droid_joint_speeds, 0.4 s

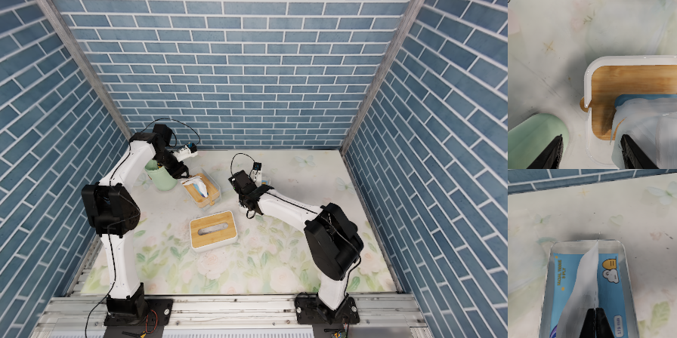R joints 41 106 75 -24 35 39, 409 -81 116, 72 -14 -68, -18 -98 1, 2. L joints -3 127 122 -70 13 45, 486 238 132, 23 -23 -95, -76 -65 -3, 57. Camera -56 -59 797, 64 -1 -77, -1 -100 1

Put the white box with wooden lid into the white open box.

[0.00, 0.00, 0.00, 0.00, 0.01, 0.00, 0.65, 0.05, -1.28, -1.53, 0.42, 0.44, 0.29, 0.39]
